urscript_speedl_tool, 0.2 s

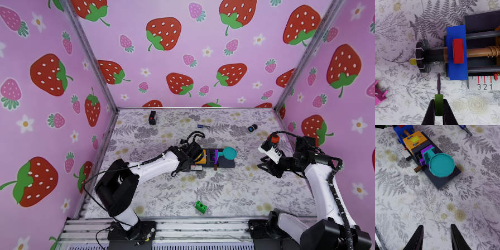R 334 702 357, -53 74 41, 62 1 78, 34. L -45 795 401, -13 89 43, 98 18 -8, 10. Camera 883, 0 77 64, 100 0 0

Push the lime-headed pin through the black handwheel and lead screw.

speedl(in_tool([0.000, 0.000, 0.000, 0.00, 0.00, 0.00]), a=5) # right
rq_move(160) # right
speedl(in_tool([0.001, 0.000, 0.003, 0.00, 0.00, 0.00]), a=5) # left
rq_move(255) # left
